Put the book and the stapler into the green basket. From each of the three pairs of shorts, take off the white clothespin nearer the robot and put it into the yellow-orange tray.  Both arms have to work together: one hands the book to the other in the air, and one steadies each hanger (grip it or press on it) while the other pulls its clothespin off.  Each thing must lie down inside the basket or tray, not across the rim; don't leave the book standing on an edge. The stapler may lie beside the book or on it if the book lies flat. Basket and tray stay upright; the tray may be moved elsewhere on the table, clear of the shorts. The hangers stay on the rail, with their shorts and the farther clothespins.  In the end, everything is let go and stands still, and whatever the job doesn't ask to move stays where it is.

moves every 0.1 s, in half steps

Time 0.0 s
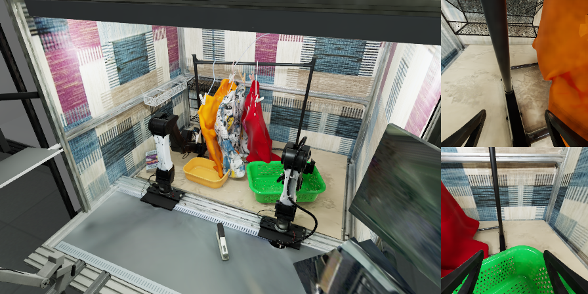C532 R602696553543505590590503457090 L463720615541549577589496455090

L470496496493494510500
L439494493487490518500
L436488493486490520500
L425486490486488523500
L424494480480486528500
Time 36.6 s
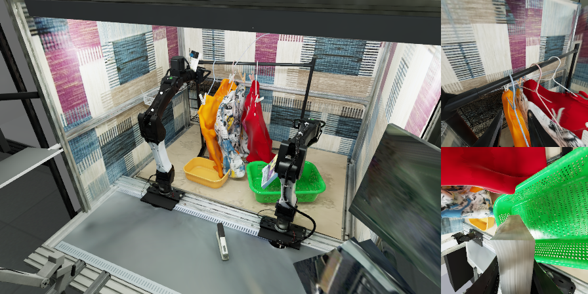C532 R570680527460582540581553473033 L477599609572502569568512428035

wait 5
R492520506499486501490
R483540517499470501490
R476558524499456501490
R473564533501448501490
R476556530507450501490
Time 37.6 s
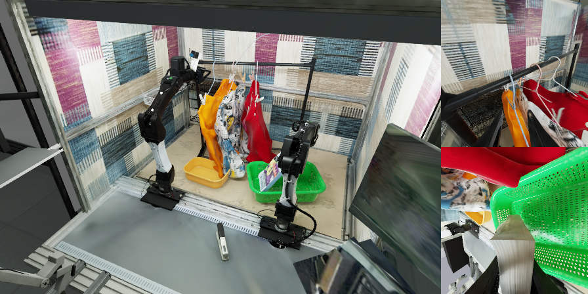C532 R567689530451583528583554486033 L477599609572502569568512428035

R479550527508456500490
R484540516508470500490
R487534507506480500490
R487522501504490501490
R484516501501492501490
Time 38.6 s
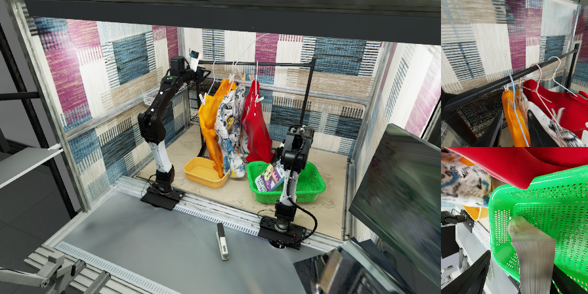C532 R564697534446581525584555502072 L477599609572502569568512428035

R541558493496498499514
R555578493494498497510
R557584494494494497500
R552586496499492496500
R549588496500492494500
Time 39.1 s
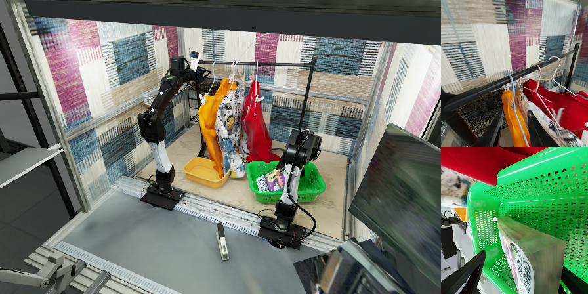C532 R574710534445580525583556500085 L477599609572502569568512428035

R533564493500492494500
R525560494500492494500
R521556496499492493500
R518554493497494494500
R523550491496494496500
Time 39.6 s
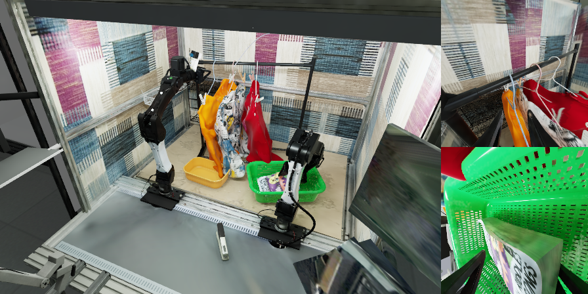C532 R579719535445580526583556502085 L477599609572502569568512428035

R524542490496496496500
R525538489496496496500
R517530489496494496500
R516522487493494496500
R516516487493494496500
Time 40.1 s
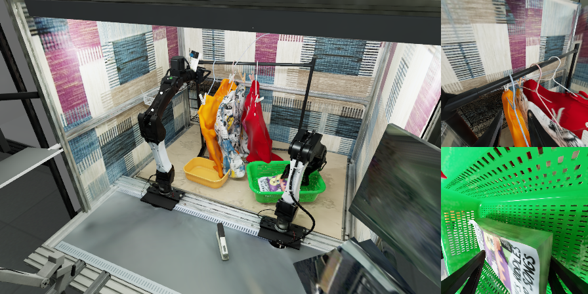C532 R582723535446580526583556502085 L477599609572502569568512428035

R521512487493496496500
R525510489493496496500
R524508487493496496500
R517510486492494497500
R508508483490494499500
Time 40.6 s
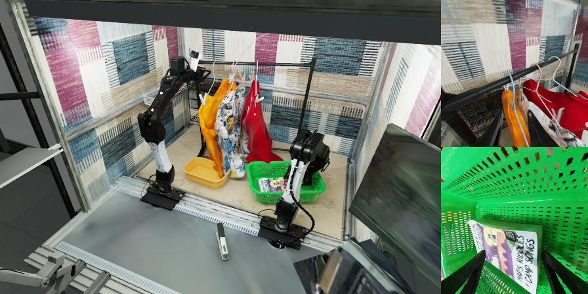C532 R586723535447580528584555503085 L477599609572502569568512428035

R503510483489494500500
R501512482489496500500
R501512482489496500500
R503512483490496499500
R503512486490498499500
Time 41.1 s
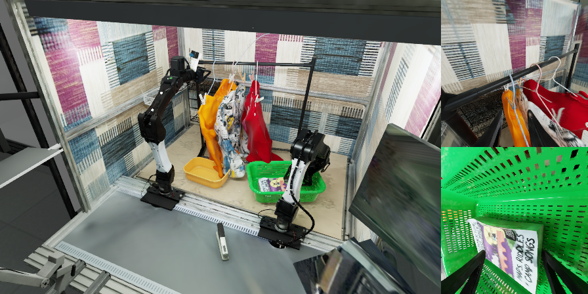C532 R586724535445580526583556503085 L477599609572502569568512428035

R503508489492498497500
R503506492494498497500
R503502494
hold
hold
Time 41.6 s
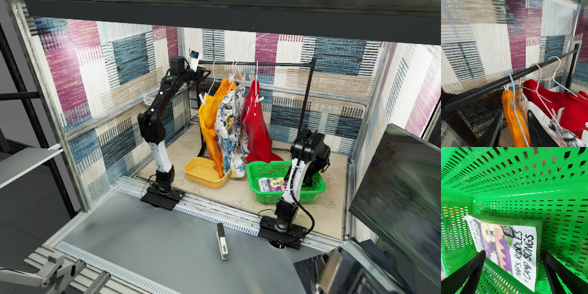C532 R586725533446581523584555503085 L477599609572502569568512428035

hold
hold
R500452503
R499404501
R473384493499500493500
R441382478496498487500
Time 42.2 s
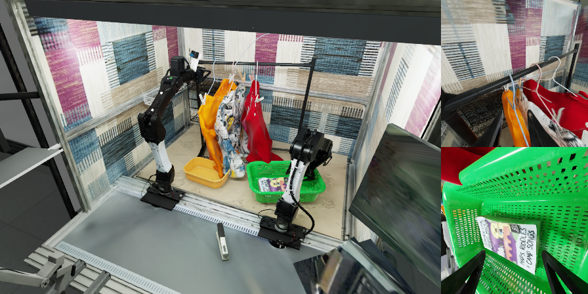C532 R587713534449582524585552503085 L477599609572502569568512428035

R412416461489498486500
R401448461484498484500
R405476459482502484500
R432492463483506489500
R438492466486506486495
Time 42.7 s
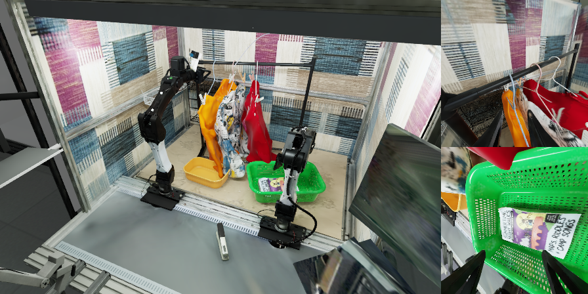C532 R570703529456588516590543506084 L477599609572502569568512428035

R436490468489506483495
R422488462491502480500
R438488469494504483500
R445490468494508483500
R443494463494510483500
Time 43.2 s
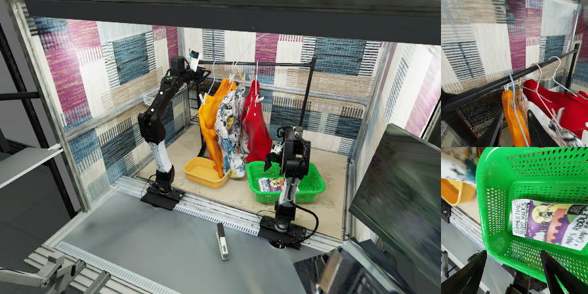C532 R556700523465593511594534508081 L477599609572502569568512428035

R431494456496506482500
R446492463499508484500
R452494463500510486494
R449498461499512484494
R438498452501508484500
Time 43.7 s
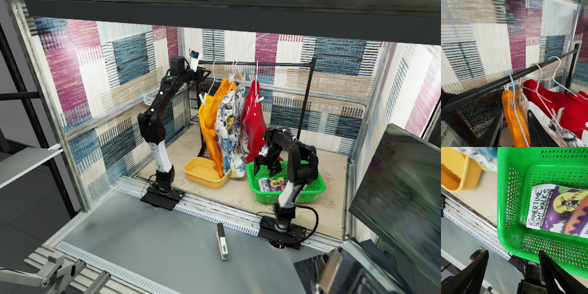C532 R542698514474596506596525512075 L477599609572502569568512428035

R457498466503510489500
R463500466503514489500
R459502462503514489500
R446502452506510489500
R443504446506510492500
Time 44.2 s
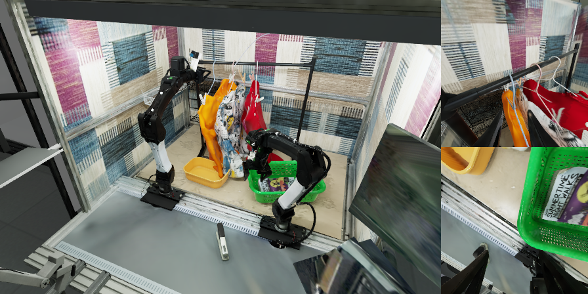C532 R530697504481598505597518516075 L477599609572502569568512428035

R448506448507514490500
R450508451508516491500
R452512449508516491494
R453516448508516491493
R450518448510516493500
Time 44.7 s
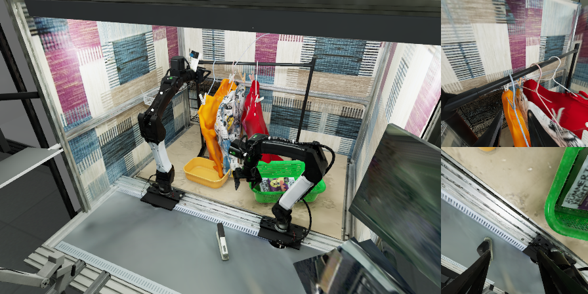C532 R519699491488599506597510520069 L477599609572502569568512428035

R466514469508516497500
R466514469511518500500
R459514462513516501500
R449518444514510500500
R455514458511510503500
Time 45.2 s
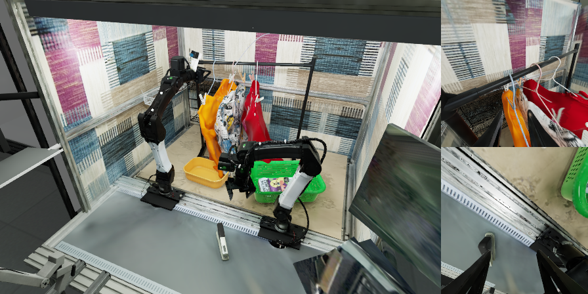C532 R513702479495600508598503521069 L477599609572502569568512428035

R456512459514514506500
R453510453516514507500
R446512438516510507500
R452508452513512510500
R455508455514514511494
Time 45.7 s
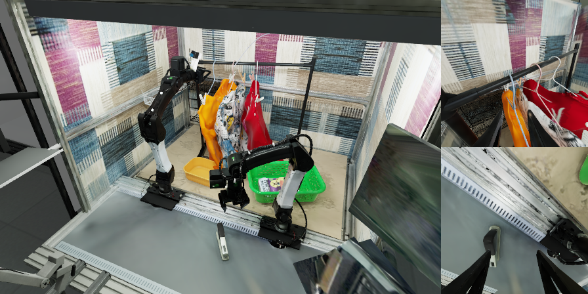C532 R506707467499599513598498521068 L477599609572502569568512428035

R456510448514512511494
R453512436516510510500
R459512448513510510500
R463508458513512513500
R467506465513512513500
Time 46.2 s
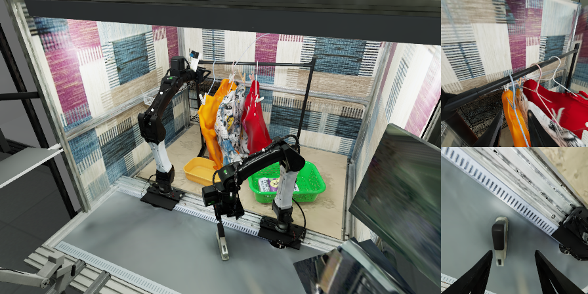C532 R501710455500598519598496520063 L477599609572502569568512428035

R469504463511510511500
R472504469511508511500
R476502476509508511500
R479500482509506511500
R480500483509506511500
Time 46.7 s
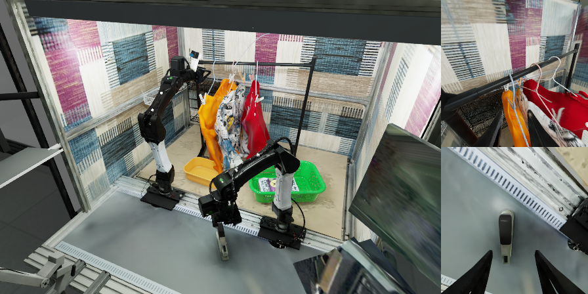C532 R498712449500597522598495518063 L477599609572502569568512428035

R480500483507504510500
R482500484507504510500
R482500484507504510500
R483500489507502510500
R486498494507502510500
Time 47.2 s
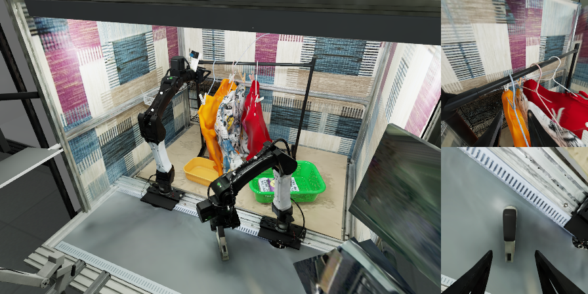C532 R497713446500597524598495518063 L477599609572502569568512428035

R487496499506502508500
R487494499504502510500
R489496500504502510500
R490496499506502508500
R492496500504502507500
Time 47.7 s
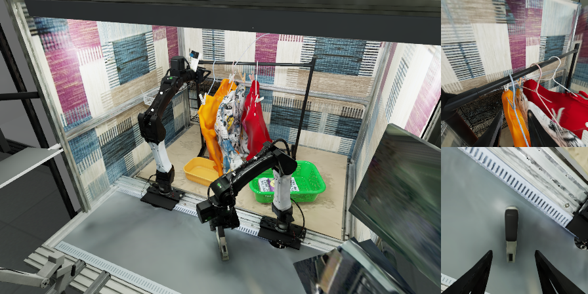C532 R496713446499597525598497517063 L477599609572502569568512428035

R494498500503502506500
R496498501
hold
hold
hold
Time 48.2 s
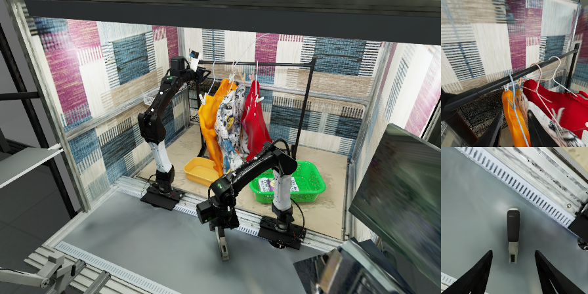C532 R495712446497596526599499516063 L477599609572502569568512428035

hold
R500526497
R499546496
R501560496
R500550497
R499546496
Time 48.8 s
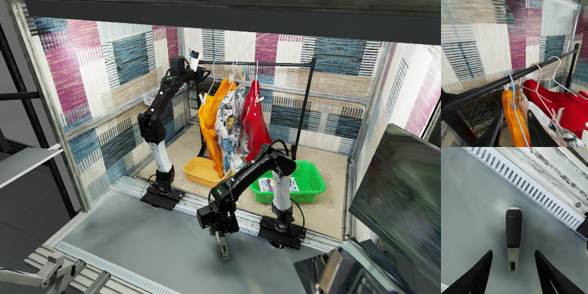C532 R495719446496596526599500517063 L477599609572502569568512428035

R499540499
R503542500
R504540501
R504536501
R504532501
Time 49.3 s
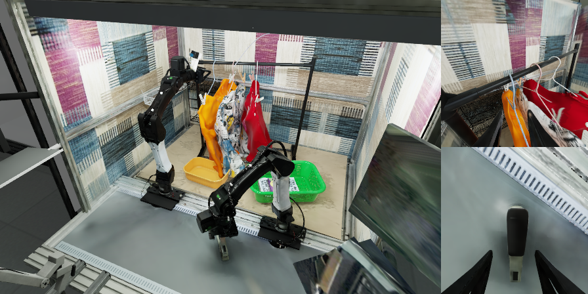C532 R494724445495597526599501516063 L477599609572502569568512428035

R507530501
R507526501501502496495
R508524503501502496495
R508522503501502496495
R510522504
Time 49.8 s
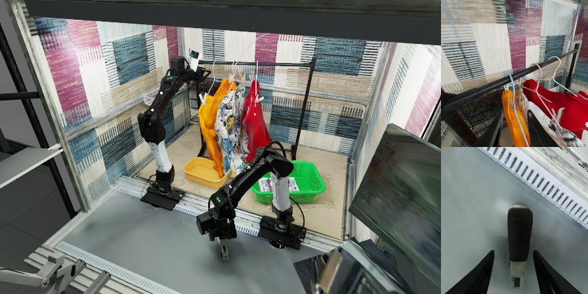C532 R494726445494597525599502516057 L477599609572502569568512428035

R511520506503500494484
R511518506503500494484
R511516506503500494484
R511514506503500494484
R511514506503500494484
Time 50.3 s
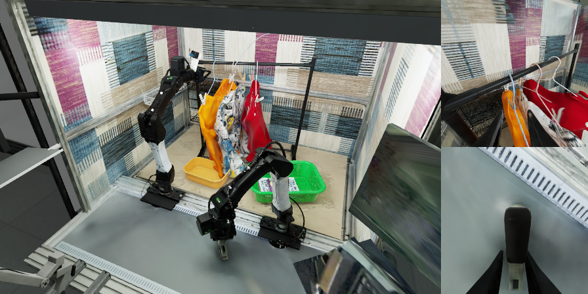C532 R494727445494597526599502516028 L477599609572502569568512428035

R511514506503500494484
R510512504501500496485
R510512504501500496492
R510512504501500496492
R510512504500500494492
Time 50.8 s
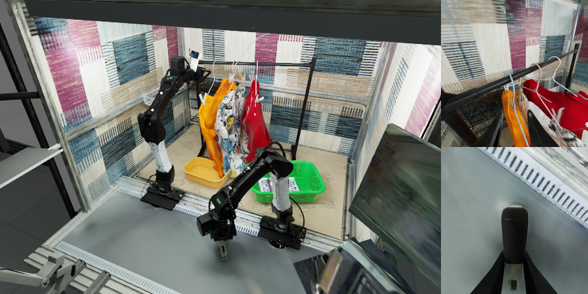C532 R494727445494596526599502516025 L477599609572502569568512428035

R510512504500500494490
R510512504500500494490
R510512504500500494490
R510512504500500494490
R510512504500500494490
R510510504500500494490
R510512504500500494490
R510512504500500494490
R510510504500500494490
R510510504500500494490
R510512504500500494490
R510512504500500494490
R510476504500500494490
R511442506500500494490
R520418528499500493490
